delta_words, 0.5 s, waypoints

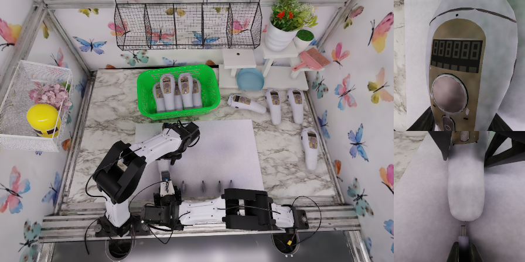R -117 873 185, -25 58 78, 97 14 20, 9. L -131 853 307, -44 89 14, 89 42 18, 55. Camera 894, 1 90 44, 100 -2 0

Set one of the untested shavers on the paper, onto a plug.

R right 2 down 2 away 6 tipnear 1 cw 2 tipleft 1 close 9 L close 40
